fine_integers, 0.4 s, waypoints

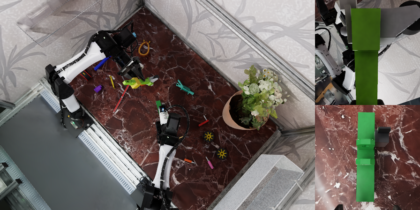R 308 -72 83, 26 44 -86, 86 -51 0, 48. L 334 108 316, -4 -96 -27, 85 -18 50, 18. Camera 179 -152 1166, 15 15 -98, 71 -70 0
30830,-7204,8292,-24340,-13929,-6640,4777,33353,10751,31642,16884,9020,-7387,1795

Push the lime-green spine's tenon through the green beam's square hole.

32111,-4386,3353,-24362,-13924,-6483,4816,33386,10747,31683,16884,9020,-7387,0
